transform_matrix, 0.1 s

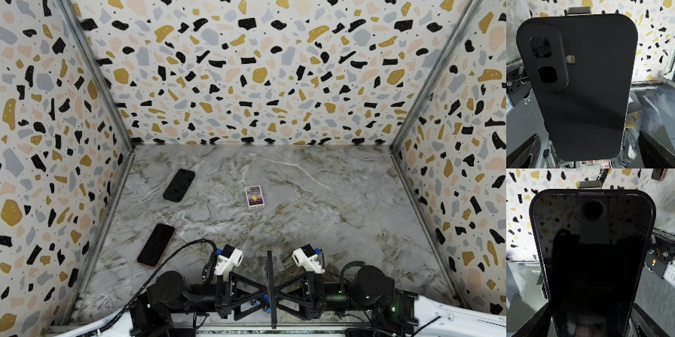R 47 -4 250, 0 100 -2, -1 -2 -100, 73. L 47 37 252, 0 -100 7, -2 7 100, 88. Camera -138 62 889, 65 -1 -76, 0 -100 1
right matrix: 1.000 -0.012 0.000 0.047 0.000 -0.022 1.000 -0.004 -0.012 -1.000 -0.022 0.250; gripper: 0.073
left matrix: 1.000 -0.020 -0.002 0.047 0.000 0.071 -0.997 0.037 0.020 0.997 0.071 0.252; gripper: 0.088

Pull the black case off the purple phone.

right matrix: 1.000 -0.011 0.000 0.047 0.000 -0.020 1.000 -0.004 -0.011 -1.000 -0.020 0.250; gripper: 0.060
left matrix: 1.000 -0.010 -0.003 0.048 -0.003 0.059 -0.998 0.037 0.010 0.998 0.059 0.249; gripper: 0.090
